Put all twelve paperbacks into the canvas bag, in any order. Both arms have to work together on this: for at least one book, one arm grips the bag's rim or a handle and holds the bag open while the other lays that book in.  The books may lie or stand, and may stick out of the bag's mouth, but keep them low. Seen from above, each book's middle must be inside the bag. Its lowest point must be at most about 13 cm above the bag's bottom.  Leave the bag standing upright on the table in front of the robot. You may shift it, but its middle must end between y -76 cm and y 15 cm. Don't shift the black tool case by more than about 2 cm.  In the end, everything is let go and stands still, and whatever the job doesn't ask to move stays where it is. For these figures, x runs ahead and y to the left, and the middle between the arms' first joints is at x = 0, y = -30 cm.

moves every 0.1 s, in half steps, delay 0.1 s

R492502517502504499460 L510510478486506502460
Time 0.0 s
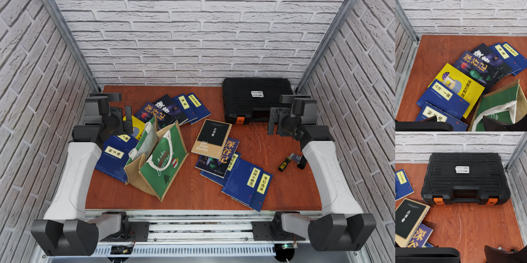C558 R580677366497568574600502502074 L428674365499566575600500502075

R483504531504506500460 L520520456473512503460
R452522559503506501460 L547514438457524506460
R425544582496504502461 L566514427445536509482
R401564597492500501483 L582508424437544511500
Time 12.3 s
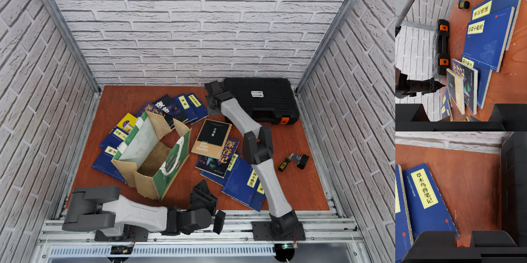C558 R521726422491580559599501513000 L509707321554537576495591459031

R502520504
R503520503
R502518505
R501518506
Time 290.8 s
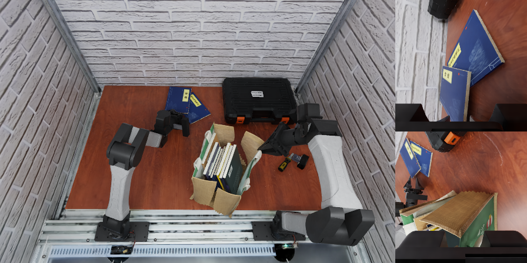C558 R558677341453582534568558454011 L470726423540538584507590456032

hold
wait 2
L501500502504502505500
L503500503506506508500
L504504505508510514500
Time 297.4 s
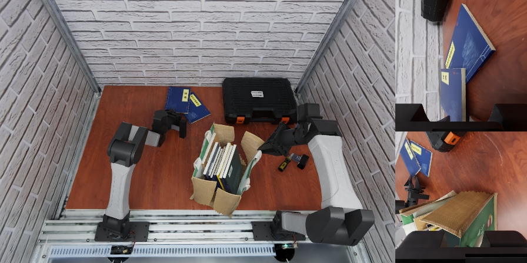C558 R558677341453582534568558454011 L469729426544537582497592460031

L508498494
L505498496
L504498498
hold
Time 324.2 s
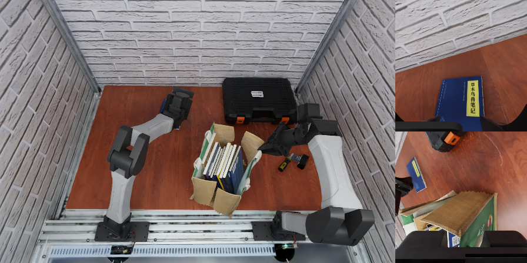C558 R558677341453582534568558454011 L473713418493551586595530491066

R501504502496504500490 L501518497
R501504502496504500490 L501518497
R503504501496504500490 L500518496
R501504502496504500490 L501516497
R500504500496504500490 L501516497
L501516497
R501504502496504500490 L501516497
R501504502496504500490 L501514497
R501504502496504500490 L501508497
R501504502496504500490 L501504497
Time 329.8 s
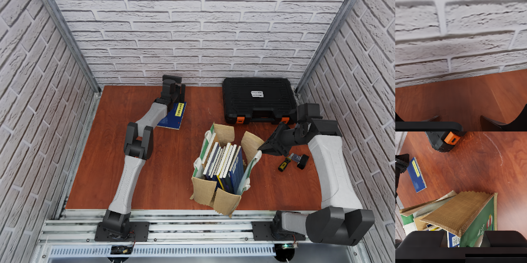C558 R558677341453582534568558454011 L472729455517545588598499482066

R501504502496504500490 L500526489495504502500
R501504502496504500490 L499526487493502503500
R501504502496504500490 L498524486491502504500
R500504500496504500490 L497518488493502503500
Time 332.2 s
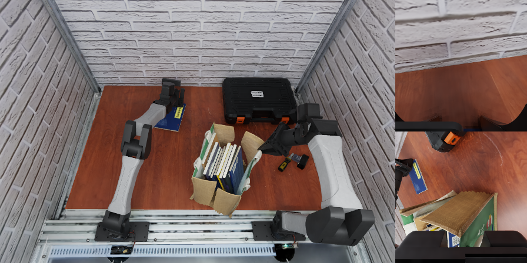C558 R558677341453582534568558454011 L471731447517554582598499481066

R501504502496504500490 L484528435480494504500
R501504502496504500490 L483530429478492505500
R501504502496504500490 L484530426478492505500
R503504501496504500490 L485530421480490504500
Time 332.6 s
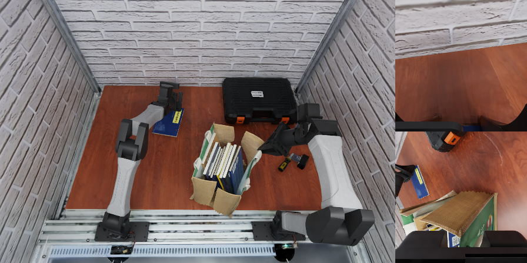C558 R558677341453582534568558454011 L468731437515561578598499482066

R501504502496504500490 L483532418478490505500
R500504500496504500490 L483532418478490505500
L483534418479490503500
R500504500496504500490 L486536414479490503500
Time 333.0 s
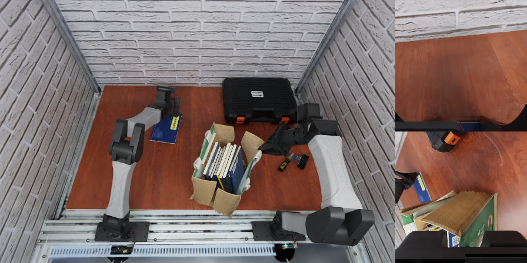C558 R558677341453582534568558454011 L465731426512566574599499486066

R503504501496504500490 L487536412479490503500
R503504501496504500490 L489536411477490503500
R500504500496504500490 L491536412477490503500
L492536409477490503500
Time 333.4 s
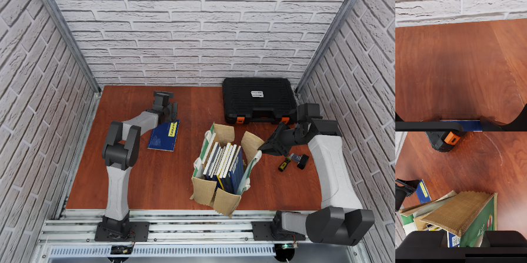C558 R558677341453582534568558454011 L462730415509570571599499489066

L493536407479490503500
R501504502496504500490 L492536403479490503500
R503504501496504500490 L492536403477490502500
R503504501496504500490 L492536403477490502500
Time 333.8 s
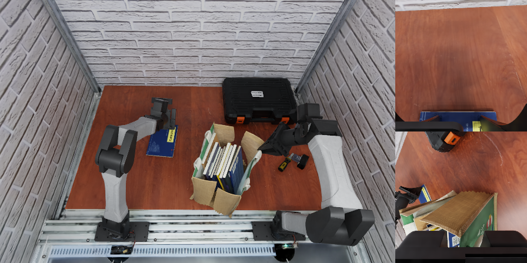C558 R558677341453582534568558454011 L460730403506574567600499492066

R500504500496504500490 L492536403477490502500
L493536400478490501500
L494536402478490501500
R501504502496504500490 L494536402479490503500
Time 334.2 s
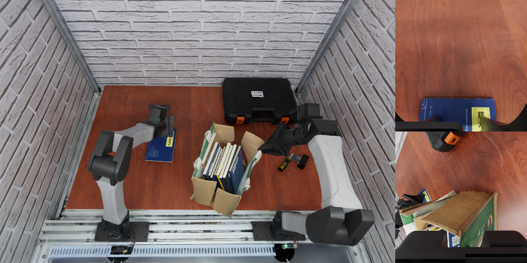C558 R558677341453582534568558454011 L459730391504577564600499496066

R503504501496504500490 L495536401479492503500
R503504501496504500490 L496536399478492501500
R500504500496504500490 L496536397478492501500
L496536397480492500500
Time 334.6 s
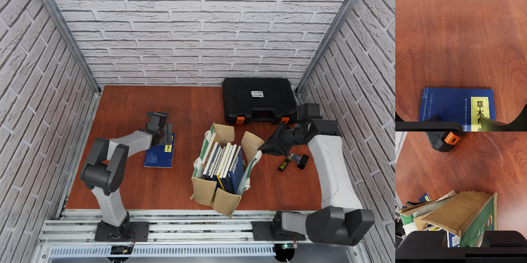C558 R558677341453582534568558454011 L458731378501579561600499499066

L495536395480490500500
R501504502496504500490 L497536396483490501500
R501504502496504500490 L497534396483490501500
R501504502496504500490 L497534396483490501500
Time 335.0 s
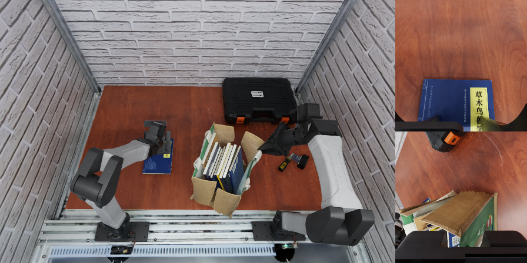C558 R558677341453582534568558454011 L457731368500579561600499502066

R501504502496504500490 L496534399485490500500
R501504502496504500490 L495532401486490502500
R501504502496504500490 L494532404487490501500
R501504502496504500490 L495530410489492500500
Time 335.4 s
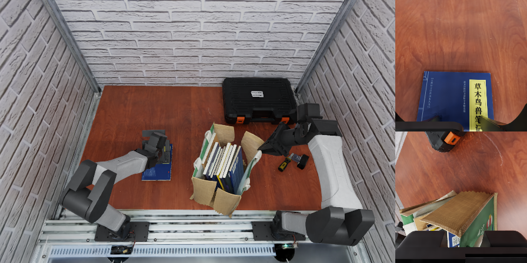C558 R558677341453582534568558454011 L457731357498579562600499505066

R500504500496504500490 L495526415492492501500
R501504502496504500490 L500500500500500500500
R503504501496504500490 L500500500
R501504502496504500490 L503502531
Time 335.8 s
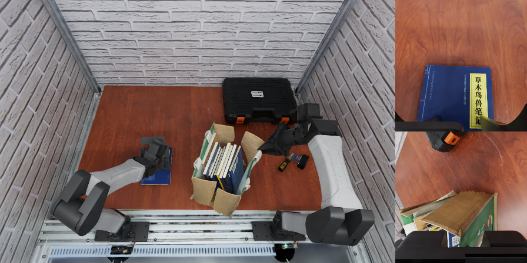C558 R558677341453582534568558454011 L457731351497580559600499505066

R500504500496504500490 L505502531
L505500531
R501504502496504500490 L504498529506502499500
R501504502496504500490 L506496528507502501500
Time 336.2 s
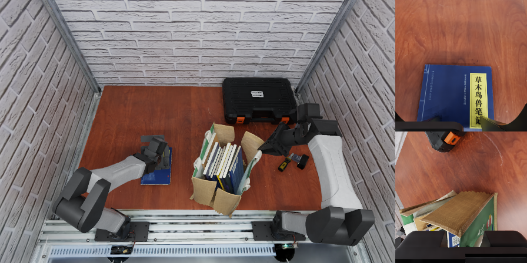C558 R558677341453582534568558454011 L457731351498582558600499505066

R501504502496504500490 L506494528507502501500
R501504502496504500490 L506492528509500500500
R500504500496504500490 L506492528509500500500
R501504502496504500490 L506472528509500500500
R501504502496504500490 L505452526509500500500
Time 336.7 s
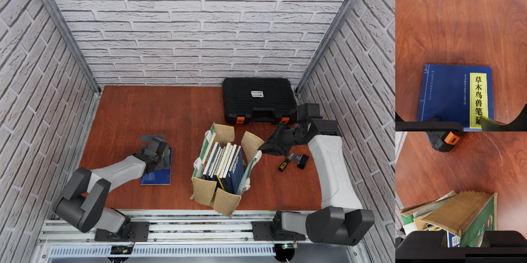C558 R558677341453582534568558454011 L456731351497582557600499505066

R503504501496504500490 L507432525509502500500
R503504501496504500490 L510414533514502498500
R500504500496504500490 L519416548523500492500
L527424565530500489500
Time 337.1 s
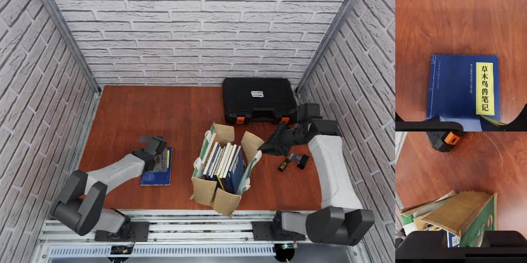C558 R558677341453582534568558454011 L454727346493587549600505505066

L528440568530500489500
R501504502496504500490 L528446568530500489500
R501504502496504500490 L533444573534500487500
R501504502496504500490 L534442577536500486500
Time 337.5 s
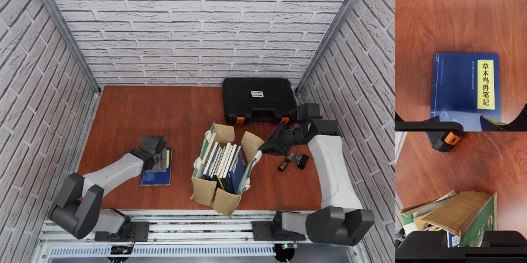C558 R558677341453582534568558454011 L453727345493587548600506504066

R501504502496504500490 L532446576534500487500
R501504502496504500490 L527456565530500489500
R501504502496504500490 L521470547524500489500
R501504502496504500490 L515482533516500493500
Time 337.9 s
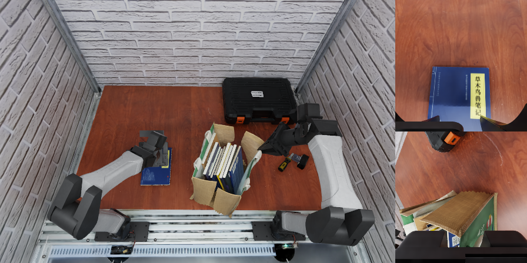C558 R558677341453582534568558454011 L456721352496582557600501505066

R501504502496504500490 L510490522511500495500
R501504502496504500490 L507496515507500497500
R501504502496504500490 L503498507
R501504502496504500490
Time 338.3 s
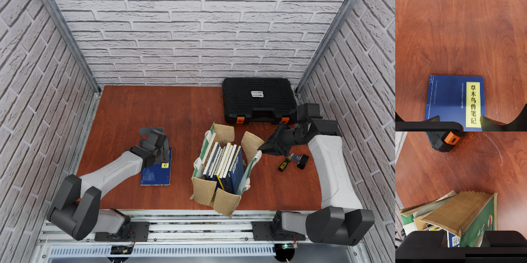C558 R558677341453582534568558454011 L457719355498579561600499505066

R501504502496504500490 L498504496
R501504502496504500490 L498506495
R501504502496504500490 L498506495
R501504502496504500490 L498506495
R501504502496504500490 L498504495
R501504502496504500490 L498506495
R501504502496504500490 L498504495
R501504502496504500490 L498504495
R500504500496504500490 L498504495
R500504500496504500490 L498504495
R503504501496504500490 L498504496
R501504502496504500490 L498502496
R500504500496504500490
hold
R501504502496504500490 L496506491486504502500
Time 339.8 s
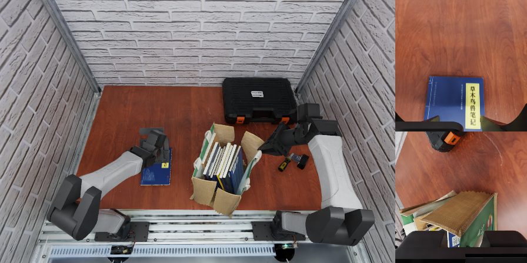C558 R558677341453582534568558454011 L457720354498580560600499505066

R501504502496504500490 L493512485470508502500
R501504502496504500490 L494502507459508501500
R501504502496504500490 L500492535451510498500
R503504501496504500490 L502482554450508496500
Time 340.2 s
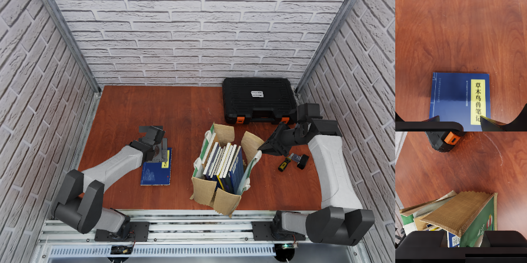C558 R558677341453582534568558454011 L455719359497589546600502504066

R501504502496504500490 L502480554448508497500
R500504500496504500490 L501484548451508498500
L502486545453508497500
R501504502496504500490 L502500545463508497500
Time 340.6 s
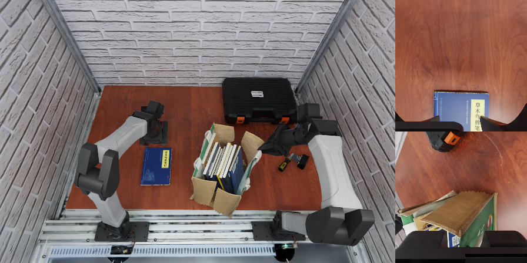C558 R558677341453582534568558454011 L454715371497595530600502504066

R501504502496504500490 L504510544473506494500
R501504502496504500490 L506516528481506496500
R501504502496504500490 L510528517488504497500
R501504502496504500490 L511536515494504496500
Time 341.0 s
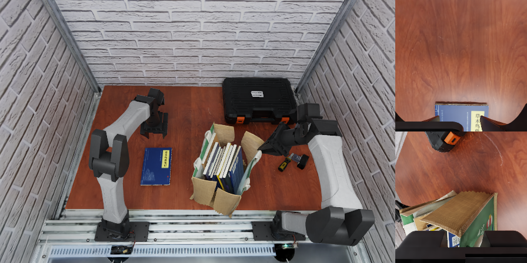C558 R558677341453582534568558454011 L453716378498598522600501502066

R501504502496504500490 L512540517
R501504502496504500490 L512540521
R501504502496504500490 L512540523500500496500
R501504502496504500490 L510536517
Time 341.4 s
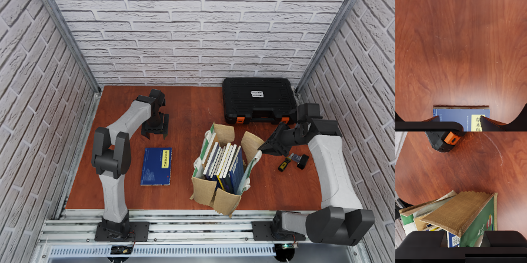C558 R558677341453582534568558454011 L454720379498598520600501501066

R501504502496504500490 L508534512
R501504502496504500490 L507536506497500497500
R501504502496504500490 L507536501
R501504502496504500490 L508532503
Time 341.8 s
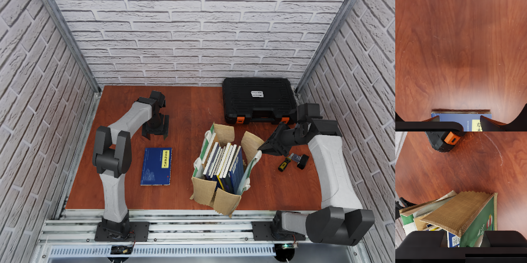C558 R558677341453582534568558454011 L454722379498598520600501502066

R501504502496504500490 L508528503
R501504502496504500490 L509524505
R500504500496504500490 L508522508
R501504502496504500490 L508520508
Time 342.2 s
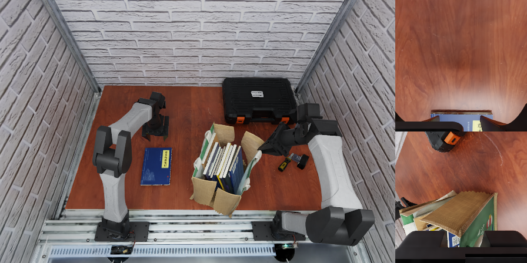C558 R558677341453582534568558454011 L454723378498598520600501502066

R501504502496504500490 L510520507
R501504502496504500490 L507518506
R501504502496504500490 L505512502
R501504502496504500490 L503504503
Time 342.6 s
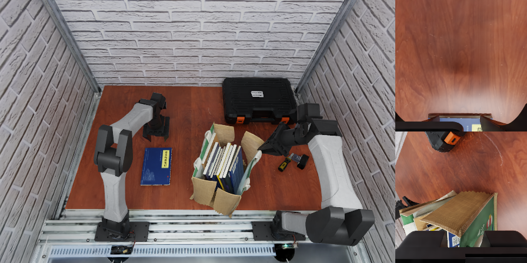C558 R558677341453582534568558454011 L454726379499598519600500501066

R501504502496504500490
R501504502496504500490
R501504502496504500490
R501504502496504500490
R500504500496504500490 L500506504
R501504502496504500490 L501512508502500499500
R503504501496504500490 L501522506
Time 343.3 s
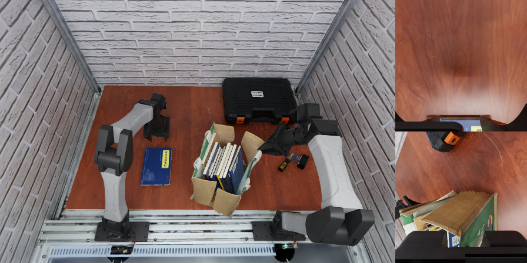C558 R558677341453582534568558454011 L455727380500598520600500501066

R501504502496504500490 L500530504
R500504500496504500490 L497532499
R500504500496504500490 L497532499
R501504502496504500490 L497526497
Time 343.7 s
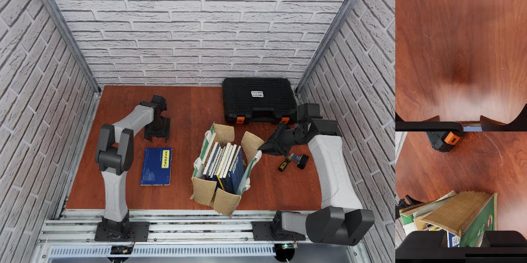C558 R558677341453582534568558454011 L455731379500598520600500501066

R501504502496504500490 L498522496
R500504500496504500490 L498516490
R500504500496504500490 L498510486
R501504502496504500490 L499504478500498500500
